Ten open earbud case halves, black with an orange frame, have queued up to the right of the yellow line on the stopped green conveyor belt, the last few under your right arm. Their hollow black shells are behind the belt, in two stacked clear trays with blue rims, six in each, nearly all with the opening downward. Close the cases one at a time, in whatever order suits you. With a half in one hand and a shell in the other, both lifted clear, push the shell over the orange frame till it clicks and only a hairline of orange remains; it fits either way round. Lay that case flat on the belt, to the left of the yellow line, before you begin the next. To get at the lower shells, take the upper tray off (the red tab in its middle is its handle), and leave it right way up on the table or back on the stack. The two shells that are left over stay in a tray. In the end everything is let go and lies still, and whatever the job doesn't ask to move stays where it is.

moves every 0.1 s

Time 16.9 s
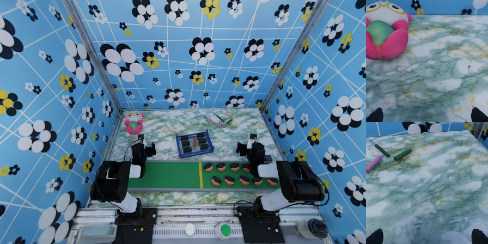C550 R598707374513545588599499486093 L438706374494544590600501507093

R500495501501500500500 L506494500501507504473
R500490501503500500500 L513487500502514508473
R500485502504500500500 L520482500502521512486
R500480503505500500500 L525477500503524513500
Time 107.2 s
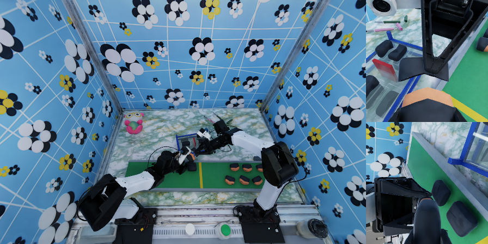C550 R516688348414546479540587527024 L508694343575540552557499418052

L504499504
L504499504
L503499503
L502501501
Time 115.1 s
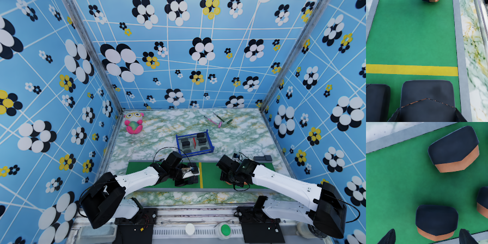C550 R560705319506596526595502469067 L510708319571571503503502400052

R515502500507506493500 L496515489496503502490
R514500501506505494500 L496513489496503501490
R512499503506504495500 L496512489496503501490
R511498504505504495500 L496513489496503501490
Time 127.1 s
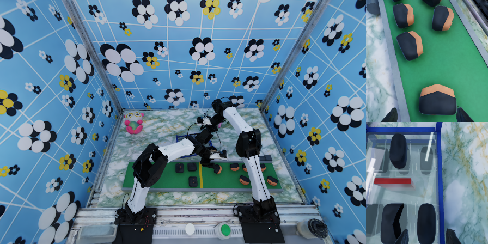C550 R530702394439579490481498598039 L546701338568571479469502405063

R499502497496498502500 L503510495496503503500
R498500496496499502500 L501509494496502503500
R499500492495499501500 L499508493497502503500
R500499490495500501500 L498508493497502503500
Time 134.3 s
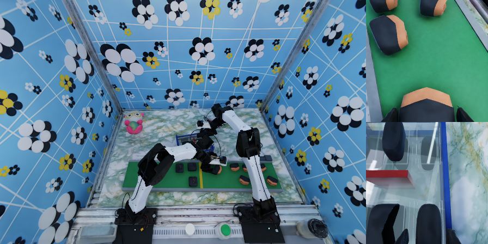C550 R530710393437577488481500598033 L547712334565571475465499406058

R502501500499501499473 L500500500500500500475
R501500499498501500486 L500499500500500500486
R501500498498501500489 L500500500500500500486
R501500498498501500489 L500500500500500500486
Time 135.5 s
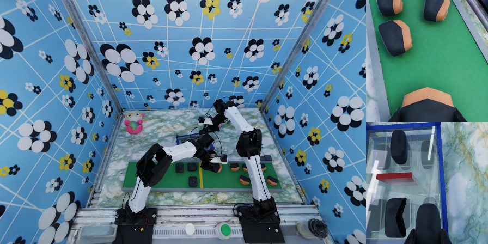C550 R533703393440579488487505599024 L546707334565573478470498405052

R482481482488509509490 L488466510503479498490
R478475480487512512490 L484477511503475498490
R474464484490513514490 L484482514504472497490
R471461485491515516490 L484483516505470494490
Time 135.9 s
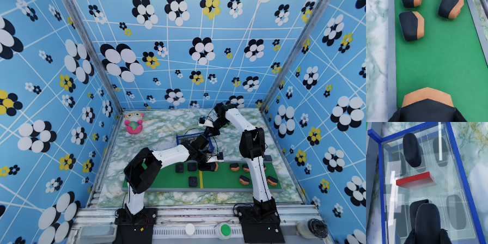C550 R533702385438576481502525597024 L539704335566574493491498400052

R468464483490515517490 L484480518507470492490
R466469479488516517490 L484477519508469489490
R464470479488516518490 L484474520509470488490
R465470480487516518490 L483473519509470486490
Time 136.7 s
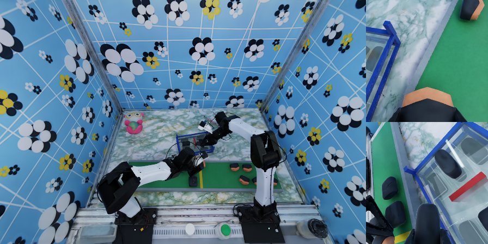C550 R525698366424562482533561572024 L521704337565567536544506411052

R469469478485512519490 L476473518511471482490
R471469480486510518490 L477473517511472483490
R473469483488508518490 L479473517511474483490
R475470486491506517490 L482473516511477484490
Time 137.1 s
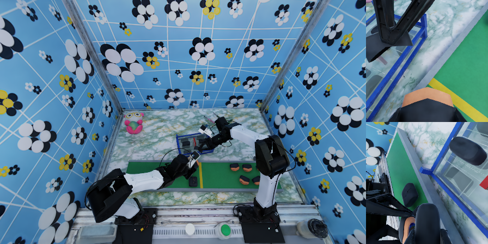C550 R522696357418554482539576552024 L513703339559559555564506424052

R478472492497502515490 L490474514509484487490
R479472494499500514490 L492475513508486488490
R481473494500499514490 L493476511508488488490
R482475491500498514490 L491479508507489489490
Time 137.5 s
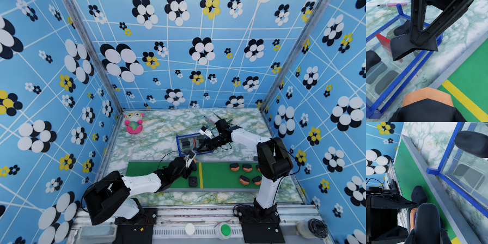C550 R521695355415551483541581541024 L509702340555554564573506432052

R482475490500497514490 L492481507507490490490
R482474492501497513490 L493479508507490490490
R483475491501497513490 L493479508507490490490
R484475491502497513490 L493480507507490490490
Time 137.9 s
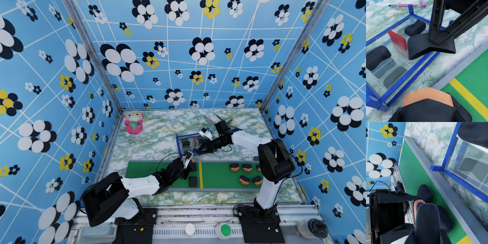C550 R520694352414548483541585534024 L506702341552551569578505438052

R484476493504496513490 L495480507506492491490
R484476496506495513490 L498481506506494492490
R485476498507494512490 L500481506506496493490
R486477498508494512490 L501482505505497493490
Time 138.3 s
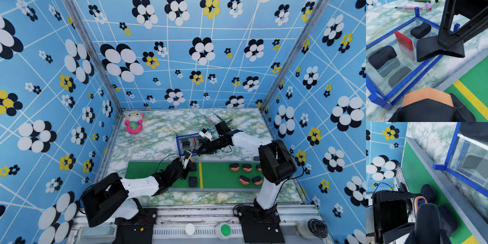C550 R519694352413547483540586531024 L505701341551549571580504440052

R486477498508494511490 L501483505505497494490
R486477498508494511490 L501483504505497494490
R488479498507494510490 L501485504504497495490
R492484500506496508490 L501490503503498496490
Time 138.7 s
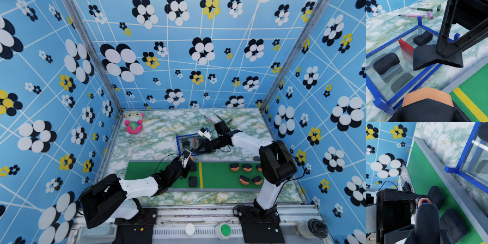C550 R517690351411542482534587535024 L505698342551544574581503442052

R496490502504497506490 L500496502
R497494502503498503490
R499496502
R499498502
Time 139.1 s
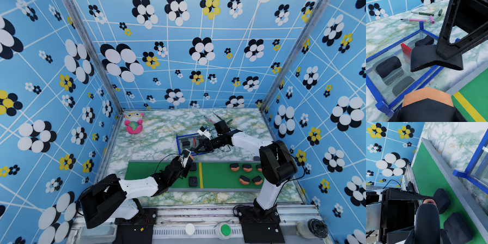C550 R516688351410538481529588539024 L506696343551542575582502443052

L500502499
R501502500 L500502499
R501503500 L500502499
R501503500 L500502499
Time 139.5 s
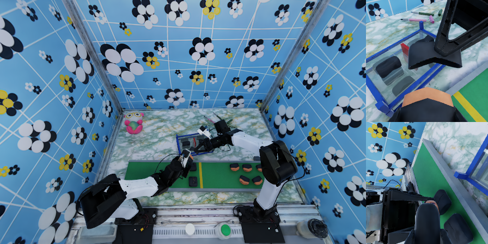C550 R516688351410538481529587539024 L506696343551542575582502443052

R501503500
R501503500
R500503500
R500503501
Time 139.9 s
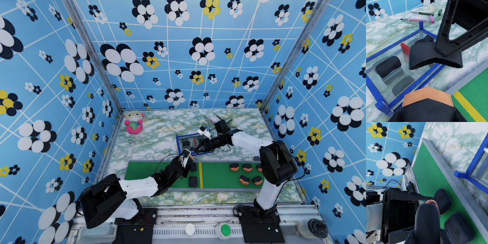C550 R516688351410539481529587539024 L506697342551542575582502443052

R500503501
R500502502500501500490 L502499501
R499502502 L504497503
R499502502 L504497503
R500502502 L506494504500500499490
R500502501 L508491506
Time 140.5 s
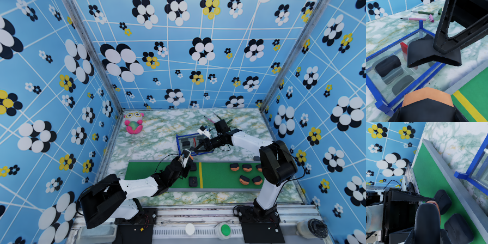C550 R516687351410538481529587539024 L506697342551542575582502443052

R500502501 L509491506
R500502501 L509490507501500498490
R500503501 L508491506
R500503500 L508491506
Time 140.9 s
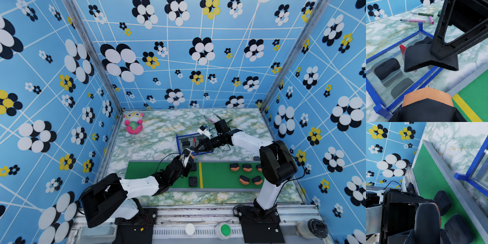C550 R515687352409538482529587539024 L507696343551542575582502443052

R500503500 L508489506
R501503499 L507491505
R501503499 L506494504
R501503499 L505495504
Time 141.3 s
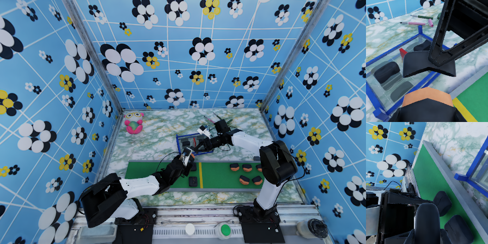C550 R515687352409538482529587539024 L507695344552541575582501443052

R501503499 L505495504
R501503499 L505495504
R501503499 L504495503
R501503499 L502498501
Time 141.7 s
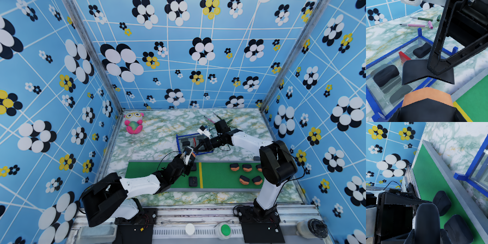C550 R515687352409538482529587539024 L509693345552541575582501443052

R500502499
hold
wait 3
L502498501501501499490
L503496503
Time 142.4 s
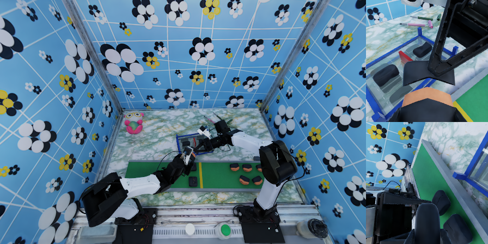C550 R515688352410539482529587539024 L509694345552541575582501443052

L505495504
L507492504502501498490
L506493503
L505494502
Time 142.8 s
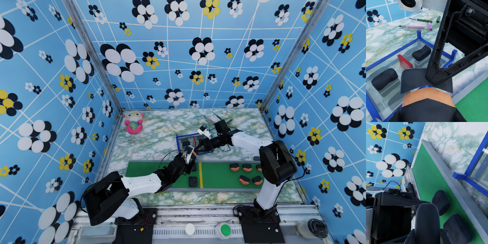C550 R515688352410539482529587539024 L510692346552540575582501443052

L505493503
L505494504502501498490
L504497505505500495490
L504495507509500491490
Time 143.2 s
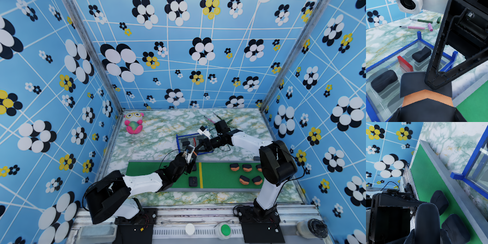C550 R516689352410540483531587539024 L511693347551539576583501444052

R499498499 L506493508512501489490
R498496497500498502490 L506491508513502489490
R497495495500497503490 L505488506511502491490
R496493494500497504490 L503486504509502493490
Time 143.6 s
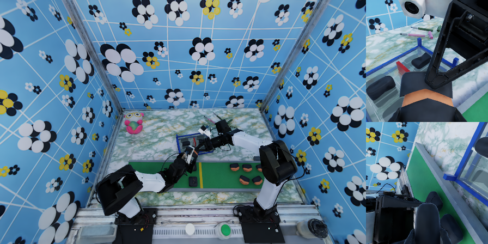C550 R517690354410542485533586539024 L512694349553531579583499444052

R495493492499496504490 L501486502507502495490
R496494493499497503490 L501489500506502497490
R496495494499497503490 L501490500505502497490
R497495494499497502490 L501490500505502497490
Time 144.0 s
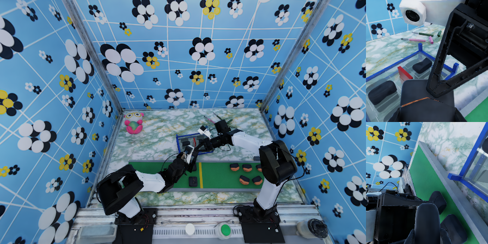C550 R516689353410540483531587539024 L512692349554527580583500444052

R498497496 L501493499503502498490
R498497497 L502494500502502498490
R499498498 L502495501
R499498498 L502495501
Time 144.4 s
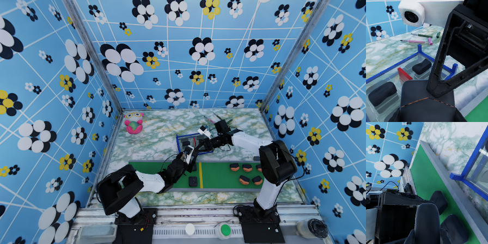C550 R516689352410539483530587540024 L512692349555526580582500443052

R499498498 L502495500
R499498499 L502495500
R499498499 L502496500
R499499498 L502496500
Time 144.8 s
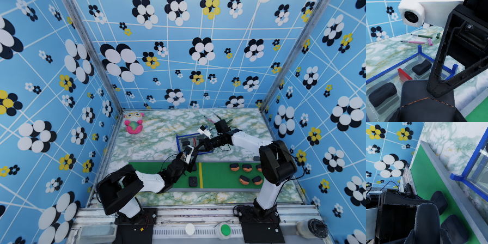C550 R516688352410539483530586540024 L512692349555526580582500443052

R499499498 L502496500
R499499498 L502497500
R499499498 L502496500
R499499498 L502497500
R499499498 L502497500
R499499498 L502497500
R499499498 L502497500
R499499498499500501516 L502497500
R499499498499500501516 L502497500
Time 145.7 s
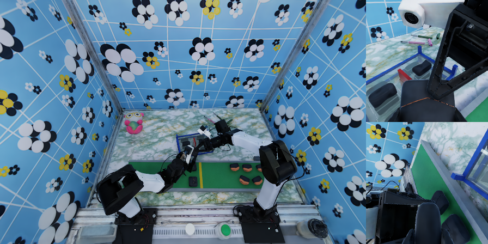C550 R515688351410538480528587540033 L513691349556524579582499443052

R499500499499500500511 L502497500
R507504509501504498500 L499503500
R508505512502505497500 L498507500498498503490
R508505512502505497500 L497507500498498503490
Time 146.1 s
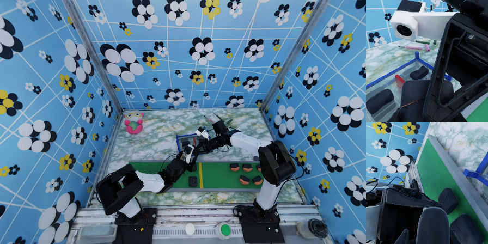C550 R514687349410536477526589539039 L513689349557522579581498442052

R507503512502504497500 L498507500498498503490
R508502512502504497500 L498506500498499502490
R510498516503503497500 L498504500
R511493520503502497500 L498501501
